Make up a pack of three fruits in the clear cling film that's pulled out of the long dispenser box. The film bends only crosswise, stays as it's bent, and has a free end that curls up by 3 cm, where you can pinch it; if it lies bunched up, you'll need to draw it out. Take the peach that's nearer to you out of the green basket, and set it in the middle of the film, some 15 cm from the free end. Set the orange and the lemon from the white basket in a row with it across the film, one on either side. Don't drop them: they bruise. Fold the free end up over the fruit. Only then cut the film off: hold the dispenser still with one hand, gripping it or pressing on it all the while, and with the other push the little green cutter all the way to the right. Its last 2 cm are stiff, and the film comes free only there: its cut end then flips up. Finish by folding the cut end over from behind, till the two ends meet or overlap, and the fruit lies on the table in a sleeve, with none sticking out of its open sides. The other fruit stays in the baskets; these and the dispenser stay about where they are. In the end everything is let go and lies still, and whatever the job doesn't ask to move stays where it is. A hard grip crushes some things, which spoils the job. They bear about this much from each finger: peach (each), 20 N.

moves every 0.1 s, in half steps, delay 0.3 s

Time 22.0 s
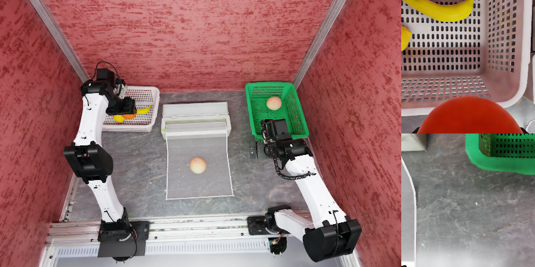C559 R563696345498589546600500505090 L421689390513593534599488494062

L571518451503542495500
L572518453505542495500
L573520450505542495500
L575522450503542495500
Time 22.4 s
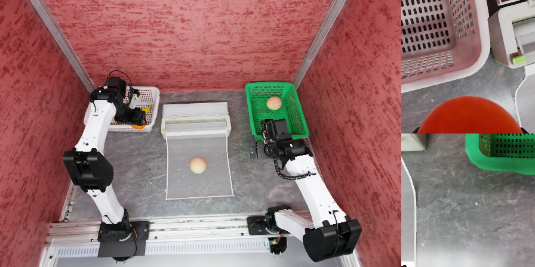C559 R563696345498589546600500505090 L432693379519595526596488475062

L575524448503542495500
L573524449503540495500
L572526447501540496500
L574524446500540494500
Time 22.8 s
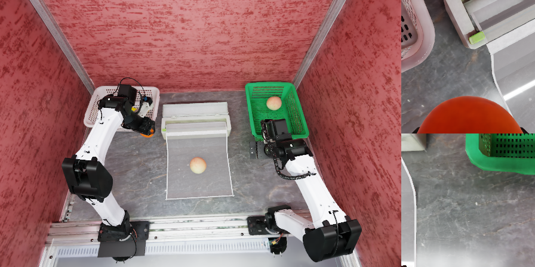C559 R563696345498589546600500505090 L444694370524594523589487457062

L574524446500540494500
L574528444498540494500
L572528445498540494500
L572530445498540494500
